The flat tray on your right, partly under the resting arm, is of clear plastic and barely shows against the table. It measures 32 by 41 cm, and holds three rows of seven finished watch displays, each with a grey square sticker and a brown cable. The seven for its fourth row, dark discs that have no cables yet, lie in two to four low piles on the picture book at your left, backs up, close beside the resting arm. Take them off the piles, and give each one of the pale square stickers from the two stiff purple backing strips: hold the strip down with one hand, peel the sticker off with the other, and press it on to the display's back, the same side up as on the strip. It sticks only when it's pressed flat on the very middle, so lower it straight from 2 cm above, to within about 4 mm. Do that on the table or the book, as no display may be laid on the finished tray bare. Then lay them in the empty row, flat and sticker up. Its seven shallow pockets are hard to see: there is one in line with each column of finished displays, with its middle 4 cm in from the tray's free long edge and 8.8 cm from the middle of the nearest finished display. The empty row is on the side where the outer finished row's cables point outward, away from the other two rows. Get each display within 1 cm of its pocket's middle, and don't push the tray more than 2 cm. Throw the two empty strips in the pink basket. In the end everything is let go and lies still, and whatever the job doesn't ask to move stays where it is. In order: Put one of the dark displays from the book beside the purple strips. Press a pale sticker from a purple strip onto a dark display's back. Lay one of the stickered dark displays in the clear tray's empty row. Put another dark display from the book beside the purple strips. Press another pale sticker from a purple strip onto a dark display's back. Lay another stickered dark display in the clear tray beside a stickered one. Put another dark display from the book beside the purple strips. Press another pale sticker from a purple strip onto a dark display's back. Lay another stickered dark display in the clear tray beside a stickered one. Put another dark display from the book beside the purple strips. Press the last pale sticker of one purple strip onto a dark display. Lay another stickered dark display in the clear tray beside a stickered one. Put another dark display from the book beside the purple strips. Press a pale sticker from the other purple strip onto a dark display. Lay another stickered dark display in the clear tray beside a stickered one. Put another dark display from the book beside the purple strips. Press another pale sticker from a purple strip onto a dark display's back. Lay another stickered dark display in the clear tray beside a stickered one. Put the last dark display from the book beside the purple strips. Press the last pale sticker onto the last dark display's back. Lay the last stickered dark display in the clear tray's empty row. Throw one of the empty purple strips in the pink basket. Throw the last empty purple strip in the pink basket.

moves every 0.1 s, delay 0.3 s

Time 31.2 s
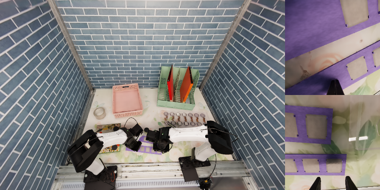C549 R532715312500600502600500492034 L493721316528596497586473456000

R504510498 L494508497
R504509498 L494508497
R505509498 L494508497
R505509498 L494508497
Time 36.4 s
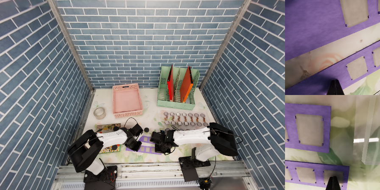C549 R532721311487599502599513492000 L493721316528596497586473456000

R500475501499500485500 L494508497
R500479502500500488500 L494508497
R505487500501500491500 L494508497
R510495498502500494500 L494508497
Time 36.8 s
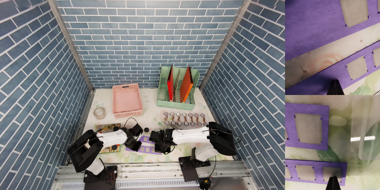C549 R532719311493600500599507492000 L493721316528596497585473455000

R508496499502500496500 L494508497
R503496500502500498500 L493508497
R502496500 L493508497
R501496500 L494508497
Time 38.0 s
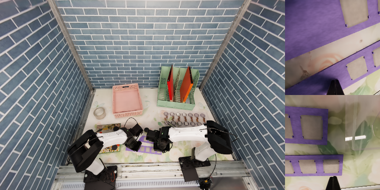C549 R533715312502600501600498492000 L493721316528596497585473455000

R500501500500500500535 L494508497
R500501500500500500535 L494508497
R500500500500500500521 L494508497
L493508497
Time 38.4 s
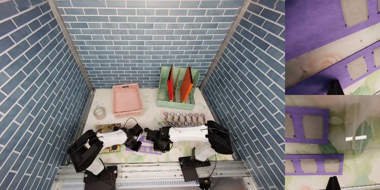C549 R533715312502600501600498492007 L493721316528596497585473455000

L493508497
L494508497
R500504500 L494508497
R500507500 L494508497
R501510500 L494508497
R502512499 L494508497
R504515499 L494508497
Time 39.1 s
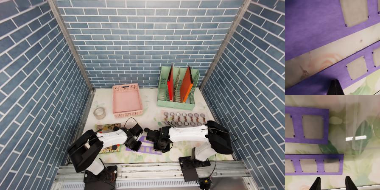C549 R533715312501600501600499492034 L493721316528596497585473455000

R504514499 L494508497
R504512499 L494508497
R504511499 L494508497
R504510499 L493508497
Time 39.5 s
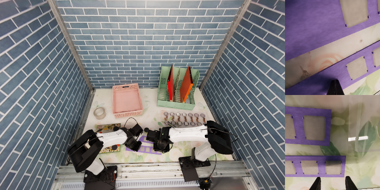C549 R532716312500600501600500492034 L493721316528596497585473455000

R505509498499500497500 L493508497
R505509498499500497500 L494508497
R505509498499500497500 L494508497
R505507499 L494508497
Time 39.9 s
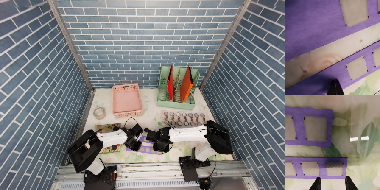C549 R532716312499600502600501492034 L493721316528596497585473455000

R503504499 L493508497
L494508497
L494508497
L494508497
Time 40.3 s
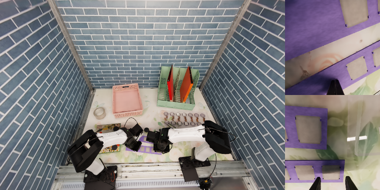C549 R533718311502600501600498492034 L493721316528596497585473455000

L493508497
L493508497
R500504499 L494508497
R500507499 L494508497
R499508498 L494508497
R498507499 L493508497
R497505500 L494508497
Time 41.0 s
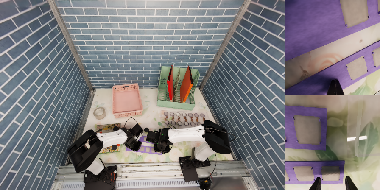C549 R533719311502600501600498492034 L493721316528596497585473455000

R497505500 L494508497
R498506500 L494508497
R498508500 L493508497
R498508500 L493508497
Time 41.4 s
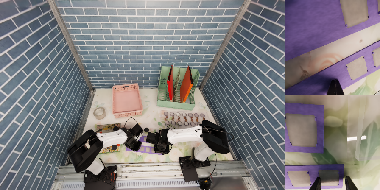C549 R534721311503600501600497492034 L493721316528596497585473455000

R498508500 L494508497
R499508500 L494508497
R499508500 L494508497
R499508500500500500495 L494508497
R499508500500500500495 L494508497
R499507500500500500492 L494508497
R500507500500500500492 L494508497
R500507500500500500492 L493508497
R502507500500500499492 L494508497
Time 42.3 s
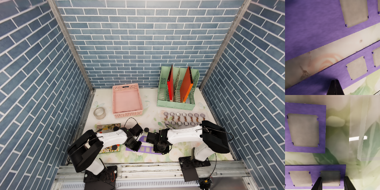C549 R533721311502600501600498492029 L493721316528596497585473455000

R503507500500500498492 L494508497
R503508500500500498492 L494508497
R503508500500500499493 L493508497
R503508500500500498494 L493508497
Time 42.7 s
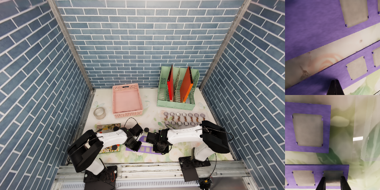C549 R532721311500600501600500492019 L493721316528596497585473455000

R503508500500500498495 L494508497
R504508500500500498495 L494508497
R504508500500500498495 L494508497
R504508500499500498495 L494508497
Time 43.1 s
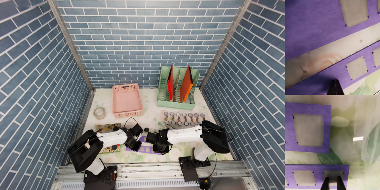C549 R532721311500600501600500492010 L493721316528596497585473455000

R504508499 L493508497
R504508499 L494508497
R504508499 L494508497
R504508499 L494508497
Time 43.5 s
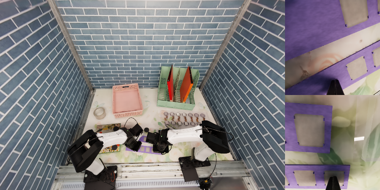C549 R532721311500600501600500492000 L493721316528596497585473455000

R504508499499500498506 L493508497
R504508499 L493508497
R504507499500500502500 L494508497
R504507499500500506500 L494508497
R504506499500500510500 L494508497
R504506499500500511500 L494508497
R504503498499500507500 L494508497
R503501498498500503500 L494508497
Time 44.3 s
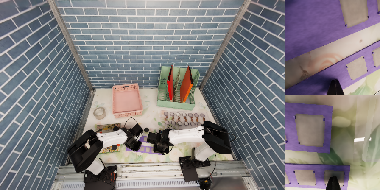C549 R532721311495600503600505492000 L493721316528596497585473455000

R503495498497499497500 L493508497
R503490499497499494500 L493508497
R502482499496500489500 L493508497
R501475499497500486500 L494508497
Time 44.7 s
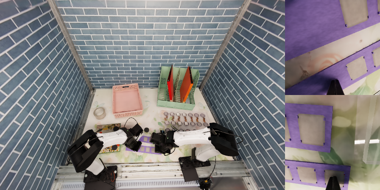C549 R532721311487599504599513492000 L493721316528596497585473455000

R500479500498500489500 L494508497
R505487499499500492500 L494508497
R510495498499500494500 L494508497
R507496499499500496500 L493508497
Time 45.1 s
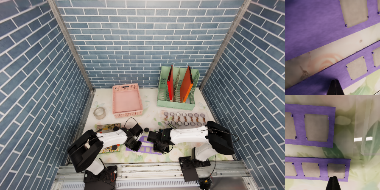C549 R531717311496600502600504492000 L493721316528596497585473455000

R503496500 L493508497
R501496501 L494508497
R499496501 L494508497
R498496501 L494508497
